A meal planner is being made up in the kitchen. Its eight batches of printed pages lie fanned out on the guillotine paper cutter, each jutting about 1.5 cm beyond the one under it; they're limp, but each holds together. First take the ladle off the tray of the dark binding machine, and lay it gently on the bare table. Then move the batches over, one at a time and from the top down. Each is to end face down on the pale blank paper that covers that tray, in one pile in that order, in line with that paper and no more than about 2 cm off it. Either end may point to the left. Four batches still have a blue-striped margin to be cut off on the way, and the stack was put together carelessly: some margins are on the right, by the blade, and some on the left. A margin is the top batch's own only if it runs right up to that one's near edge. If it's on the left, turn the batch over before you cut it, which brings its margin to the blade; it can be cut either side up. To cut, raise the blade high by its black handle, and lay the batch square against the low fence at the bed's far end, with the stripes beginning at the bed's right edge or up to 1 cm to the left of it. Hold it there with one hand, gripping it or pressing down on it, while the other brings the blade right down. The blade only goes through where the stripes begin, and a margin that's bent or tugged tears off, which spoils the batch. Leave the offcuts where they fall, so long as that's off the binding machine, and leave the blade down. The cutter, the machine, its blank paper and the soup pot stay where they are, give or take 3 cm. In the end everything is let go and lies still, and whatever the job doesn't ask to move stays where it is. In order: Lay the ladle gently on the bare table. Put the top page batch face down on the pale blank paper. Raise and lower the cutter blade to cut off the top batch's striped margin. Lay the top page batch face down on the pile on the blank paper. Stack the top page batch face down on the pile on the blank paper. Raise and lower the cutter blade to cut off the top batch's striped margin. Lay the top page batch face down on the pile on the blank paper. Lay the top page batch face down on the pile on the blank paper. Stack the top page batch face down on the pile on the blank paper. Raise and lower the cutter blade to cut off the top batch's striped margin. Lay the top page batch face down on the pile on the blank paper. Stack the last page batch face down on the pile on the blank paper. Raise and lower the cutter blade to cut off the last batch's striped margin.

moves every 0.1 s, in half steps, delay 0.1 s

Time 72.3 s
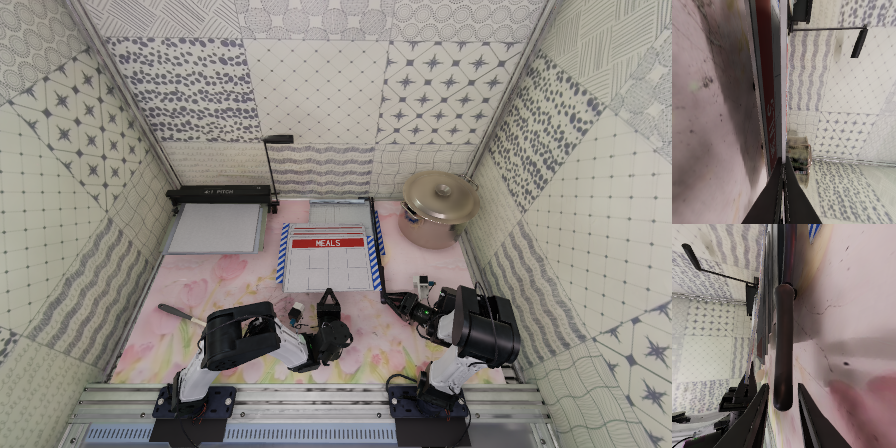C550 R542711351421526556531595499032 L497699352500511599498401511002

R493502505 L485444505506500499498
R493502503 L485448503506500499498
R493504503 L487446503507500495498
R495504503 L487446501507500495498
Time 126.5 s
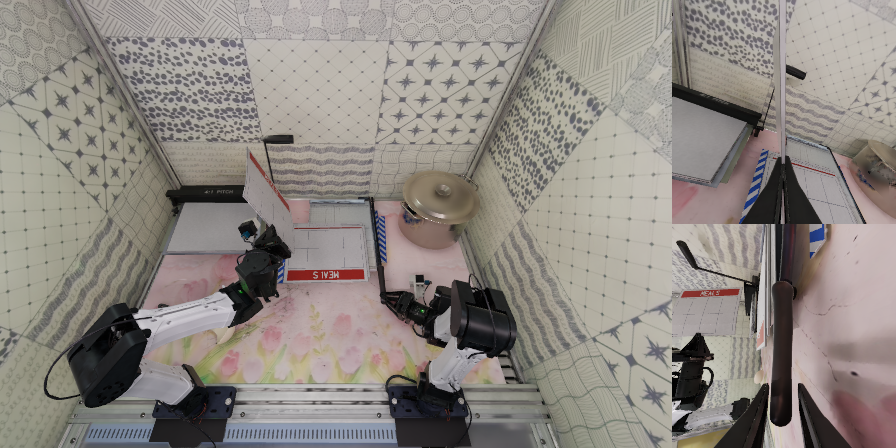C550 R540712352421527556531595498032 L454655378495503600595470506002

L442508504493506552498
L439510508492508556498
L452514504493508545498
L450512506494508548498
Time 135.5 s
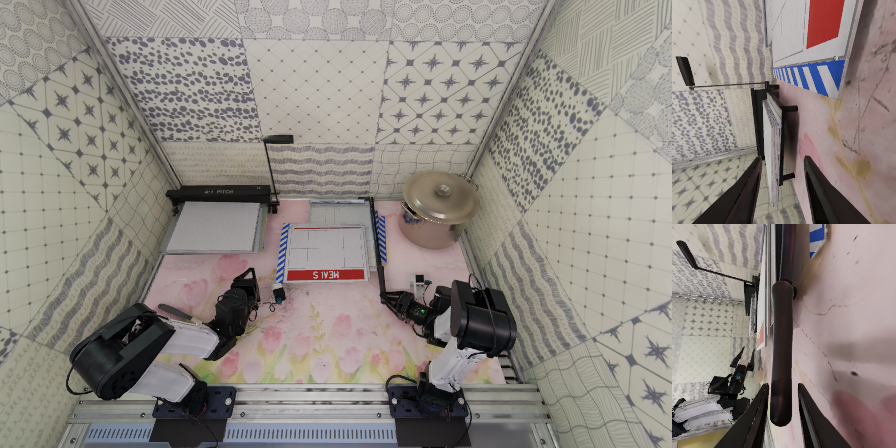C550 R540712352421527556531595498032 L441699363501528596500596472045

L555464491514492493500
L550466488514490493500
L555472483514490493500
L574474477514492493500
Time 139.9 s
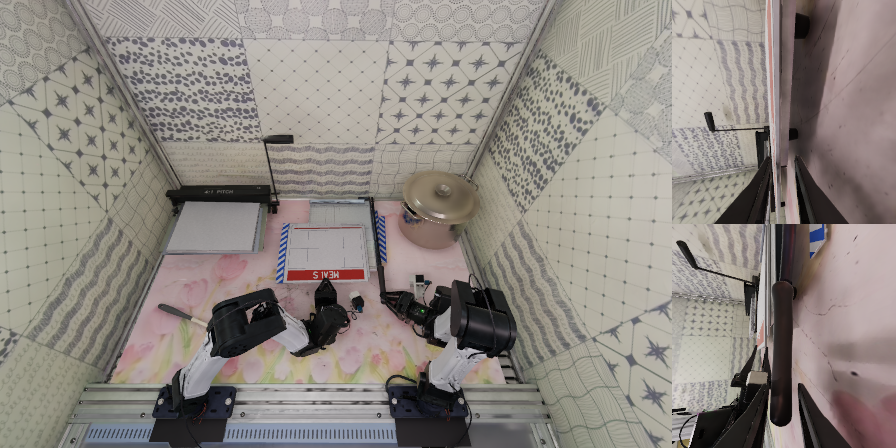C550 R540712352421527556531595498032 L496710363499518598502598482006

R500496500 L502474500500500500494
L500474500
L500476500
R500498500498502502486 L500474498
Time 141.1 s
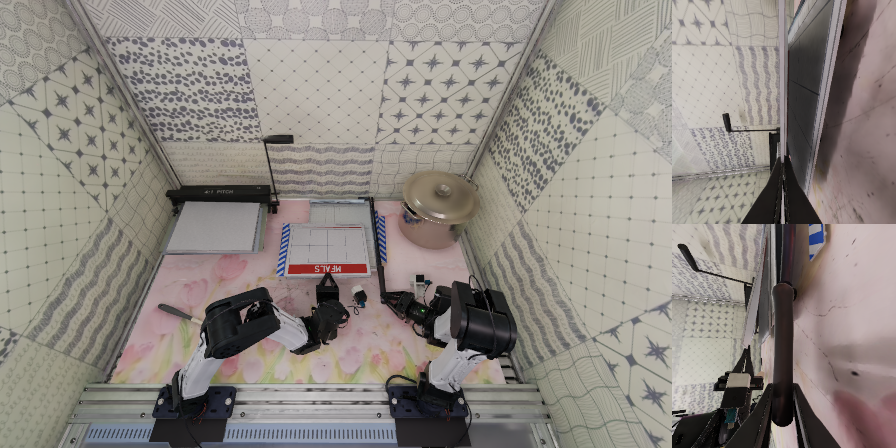C550 R540711352422527557531595497022 L497698365500510600500600490002

R500498500 L491444504509498496498
R498498498 L493450503507498495498
R500498500 L493452503507498495498
R498500498 L493450503508498493498
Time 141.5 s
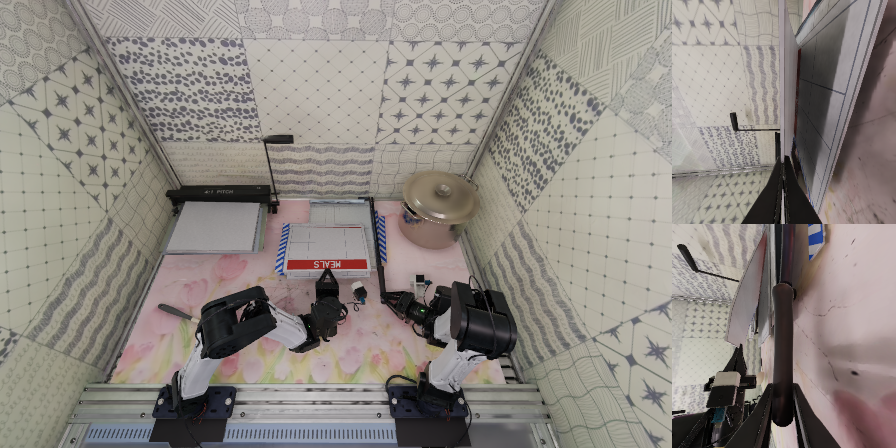C550 R540711352422527557531595497022 L497695366500507600499600493002

R498500498 L495448503508498493498
R500500500 L495452503506498493498
L496456501506498493498
R500498500 L496460501506498491498
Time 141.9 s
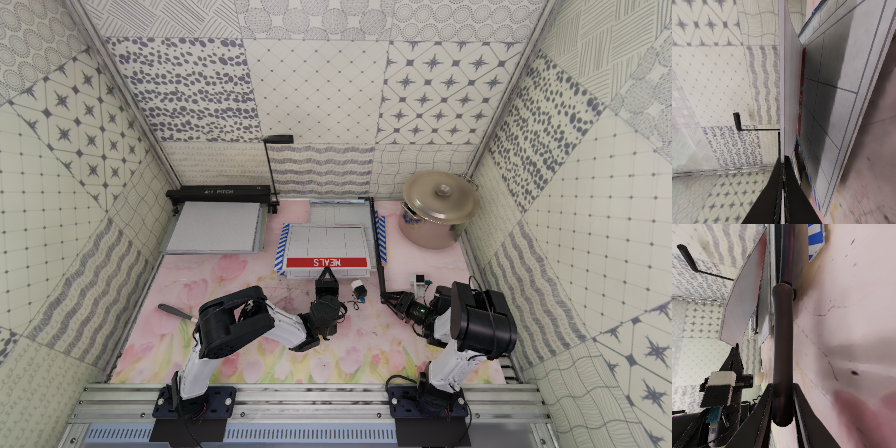C550 R540711352422527557531595497022 L497693366500506600499600494002

R498500500 L496464501504498493498
R498500500 L496466501504498491498
L496466499504498493498
L498472500504498493498
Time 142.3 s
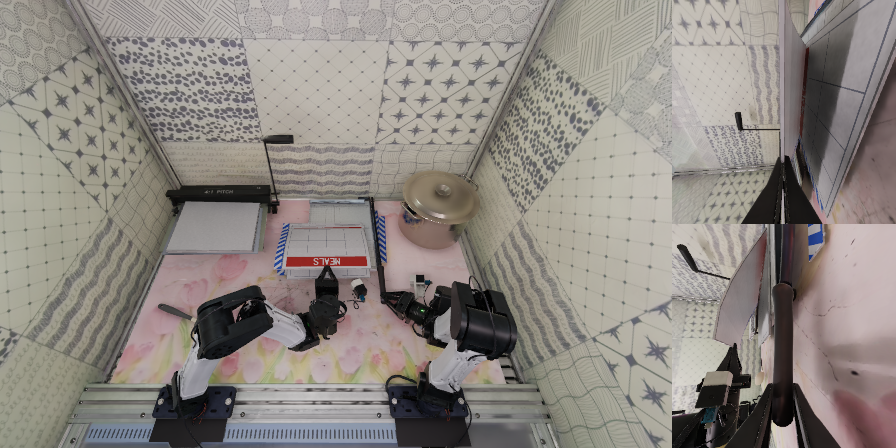C550 R540711352422527557531595497022 L497690366500505600500600495002

L498484500
L498494500
hold
hold
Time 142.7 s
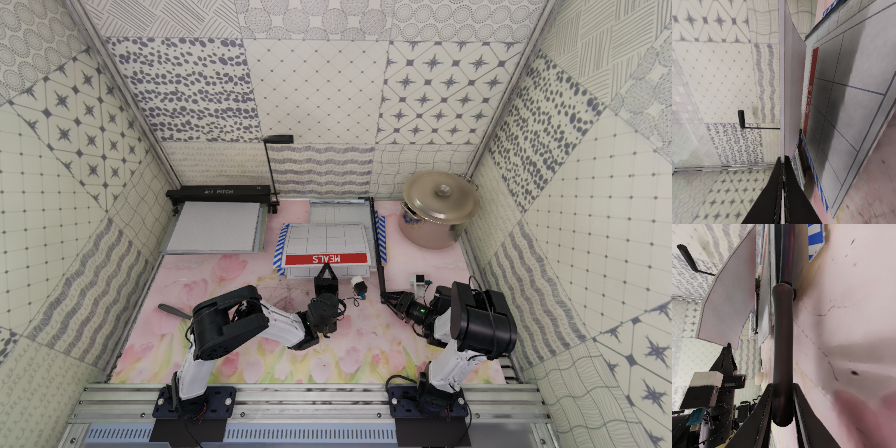C550 R540711352422527557531595497022 L496688366499504600502600496002

hold
hold
hold
hold
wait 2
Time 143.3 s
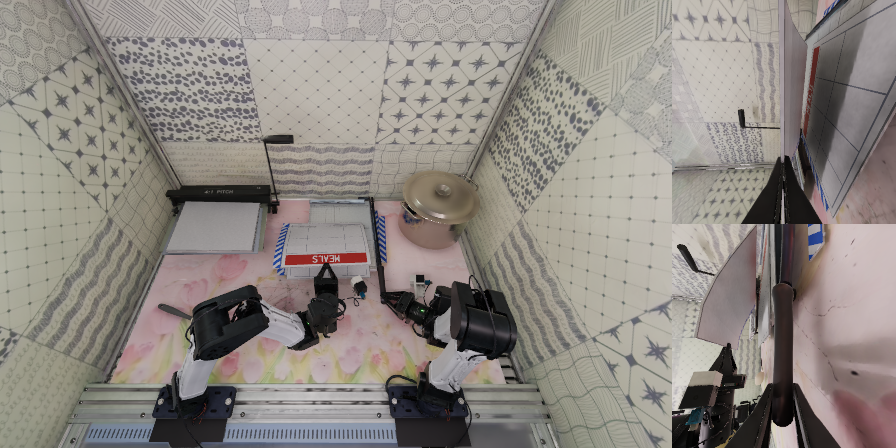C550 R540711352422527557531595497022 L496688366499504600502600496002

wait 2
R500494500 L501482506501500484498
R500488500498498500500 L499466512503500468498
R500480500496498501500 L498450518506500454498
R500472500493498503500 L497446522505500446498
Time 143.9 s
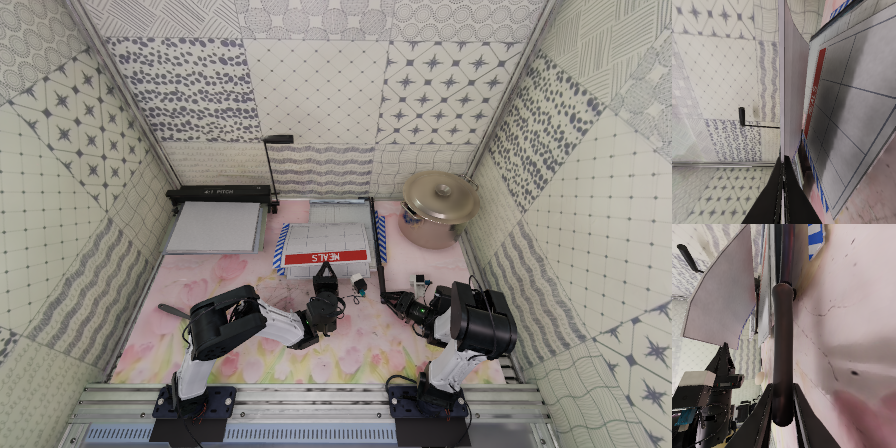C550 R540711352422527556531595497022 L496683367498502600513599498002

R500464500491500502500 L499452522504502444498
R500460500491500502500 L504460521504504444498
R500456502489500504500 L506464520504504444498
R502454502487498505500 L508468520502506443498
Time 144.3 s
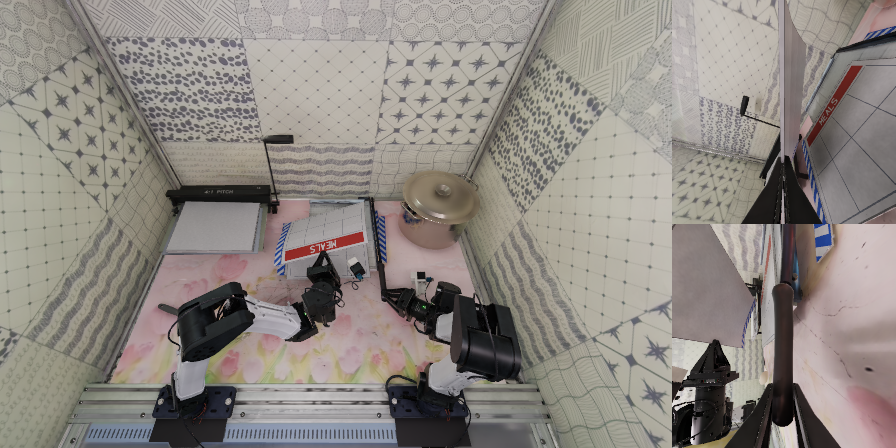C550 R540706352422529556530595493022 L494675370496499600541591502002

R501446504484498507500 L508472518502506443498
R501440506484500507500 L508472518502506443498
R498432508482500508500 L508476518500506443498
R500426510481500510500 L508480518500508443498
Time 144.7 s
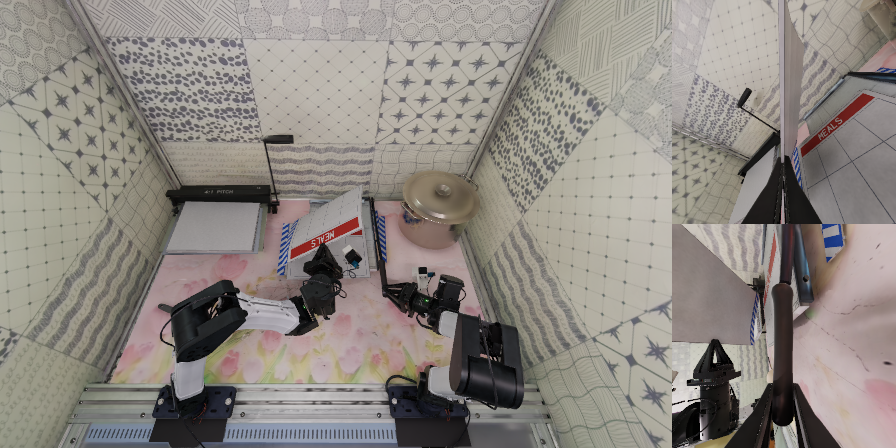C550 R540699353421531553528595486022 L494669373496498600565576504002

R499420512480502510500 L508484518500508443498
R501414516479502512500 L508486518500508441498
R500406520479504514500 L508486518498506442498
R499400524477504514500 L508486518498506442498
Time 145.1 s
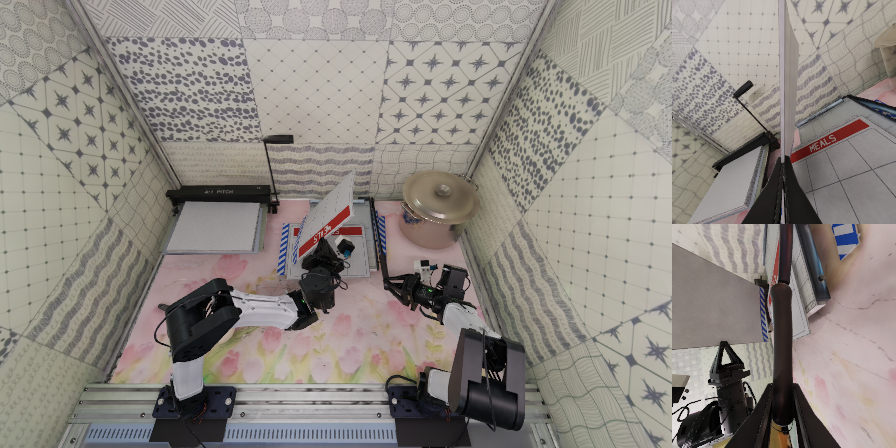C550 R540690355420533550523594476022 L493666375496498600583555504002

R500394531477504514500 L508484518498506440498
R499390535477506514500 L508488518498508440498
R498390538477508514500 L509494516498508442498
R500394541477508514500 L509496514496508442498
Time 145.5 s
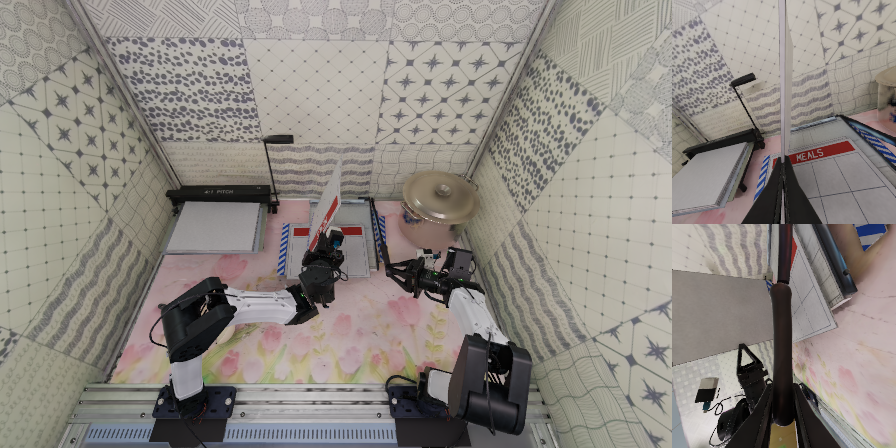C550 R540676359418533547516592464022 L493663378496499600596528504002

R499398543475508513500 L510498512496506442498
R498400547475508513500 L511500508496506442498
R500404549475510513500 L509506504498506442498
R500406551477510514500 L510512502498506442498
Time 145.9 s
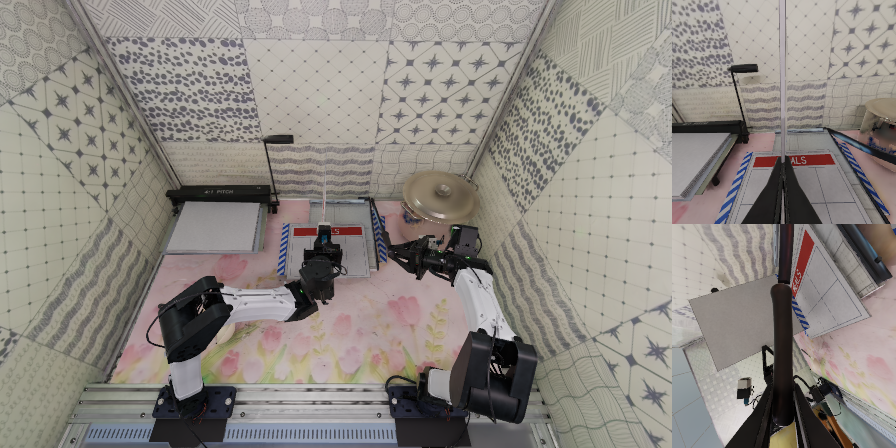C550 R540662366417532545507587451022 L493661379497500600600500503002

R499410555475512513500 L515516497496504442498
R498412557475514513500 L518522494496504442498
R500416559473514513500 L520530490495504444498
R499420561473516513500 L523534488495502444498
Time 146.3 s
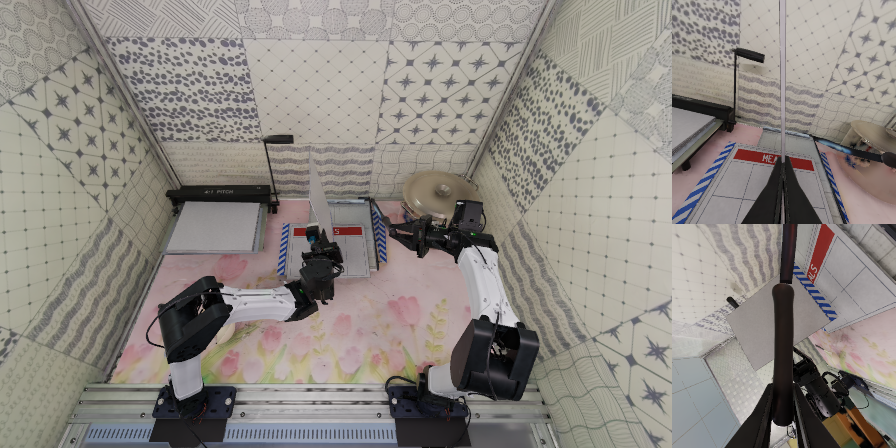C550 R540649374416531545498581441022 L493662378497501600595470503002

R499422563473516511500 L528542485495502444498
R499424565471518510500 L530552486493502445498
R500428567472518508500 L529560490493502447498
R500430569472520508500 L528566492493500447498
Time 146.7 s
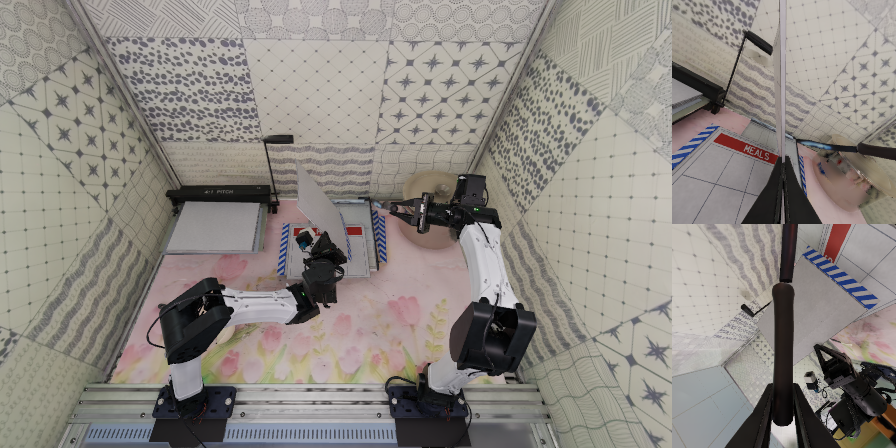C550 R540637384416531545489571431022 L495663376498501600582443503002

R501438566474520507500 L527566496493500447498
R501444564474520507500 L527564498493500447498
R500452557476518505500 L524558501493500447498
R501458553479518504500 L524554503495500446498
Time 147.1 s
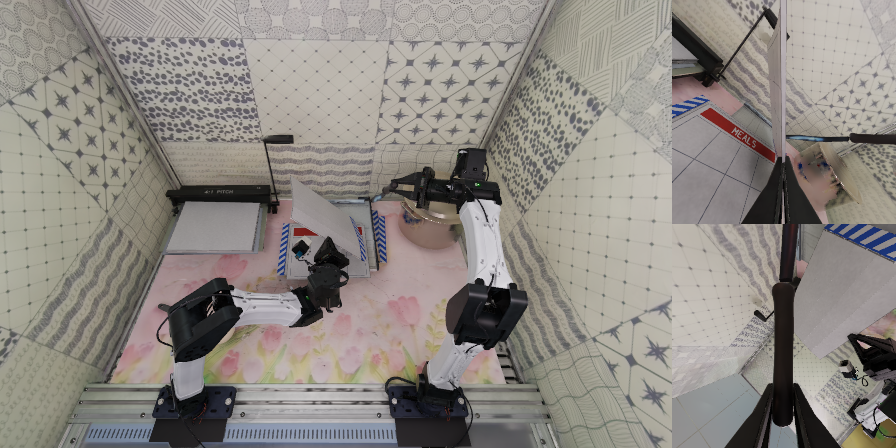C550 R540628395417531546480561423022 L498668376498503600563422504002

R503466546481518502500 L523556505493500447498
R502470541483518503500 L523560505493500447498
R502482527488514499500 L523562507493500447498
R503490515492512498500 L523566509492500449498
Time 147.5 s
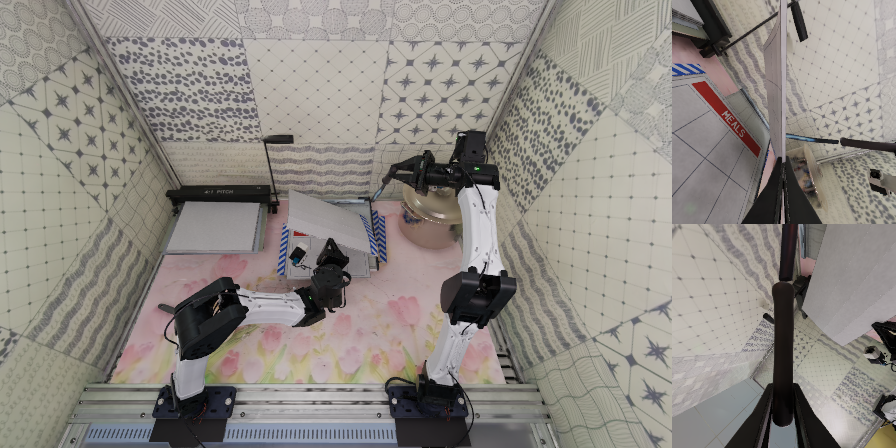C550 R540624401418532548475555420022 L499671376498504600537407504002

R503496507495510497500 L522570511490500451498
R503498505495510495500 L521570515490498451498
R503498505497510495500 L522580521488498452498
R503496505497508495500 L523594525485498456498
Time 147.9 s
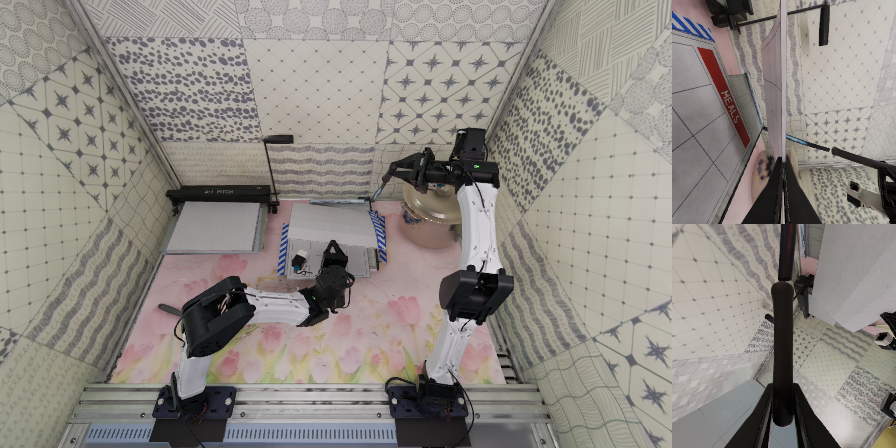C550 R540623401418532548474553420022 L501675378498506600509401506002

R504498503497508495500 L517610534479500473498
R504498503499506496500 L514620542474500488498
L509616545474502499498
L509612545474504505498
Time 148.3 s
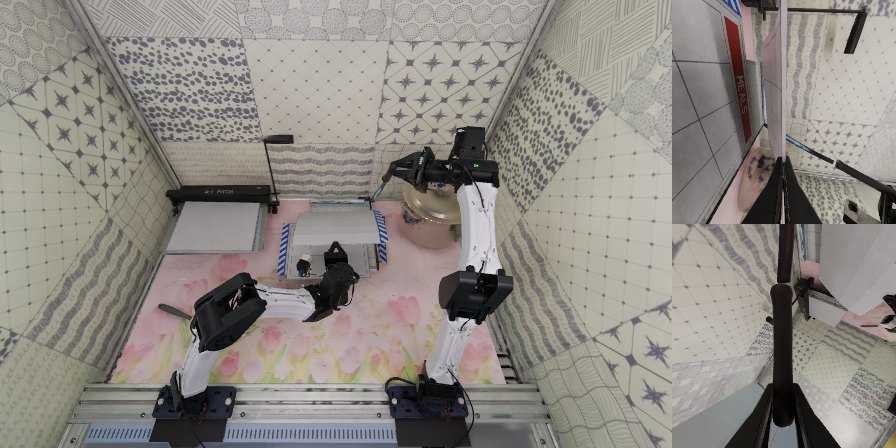C550 R540623402420534549472552419022 L503684384498513599493401512002

L506592528480504508498
L506586528481504510498
L506580528483504511498
L507574526484504509498
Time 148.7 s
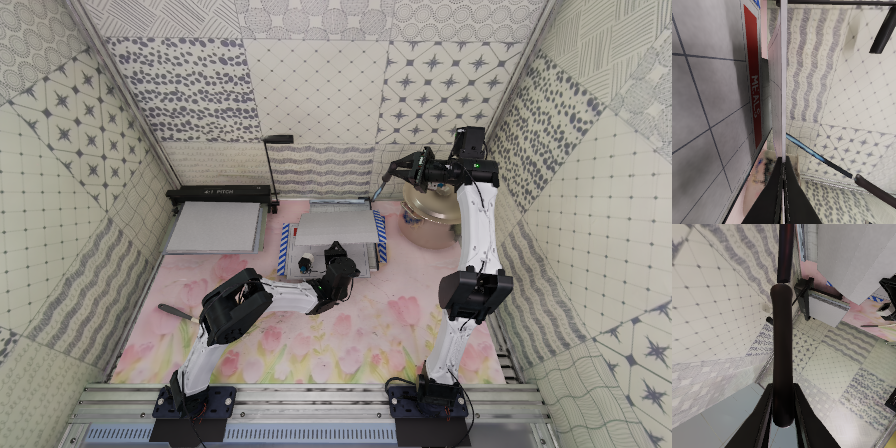C550 R540623402420534549472552419022 L504690389499518598492402518002

L503576525483504511498
L502572521481504510498
L504570519481504512498
L503570517481502512498
